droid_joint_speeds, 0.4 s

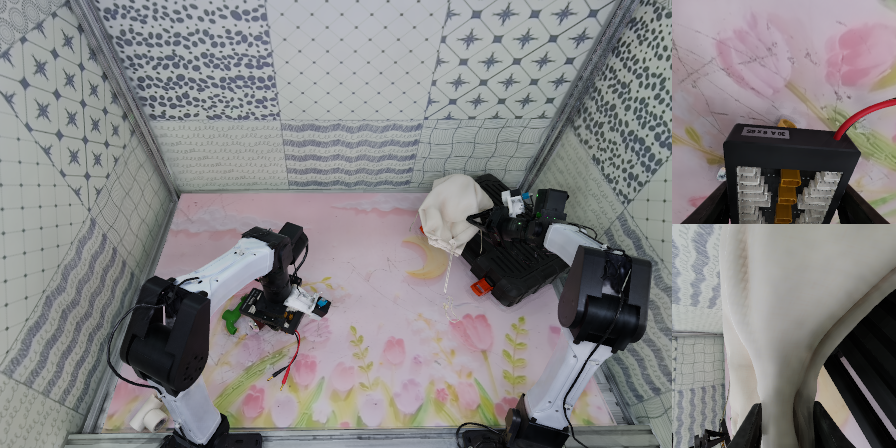R joints -18 112 78 -17 -51 27, 490 -312 139, 60 63 -50, -9 -56 -82, 33. L joints -26 99 72 -65 -1 82, 271 177 87, -5 1 -100, -95 30 5, 70. Camera -126 59 883, 64 -1 -77, -2 -100 0

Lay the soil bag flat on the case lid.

[-0.12, 0.05, 0.03, 0.16, 0.15, 0.20, 1.00, -0.30, 0.22, 0.25, -0.04, 0.00, -0.14, 0.67]
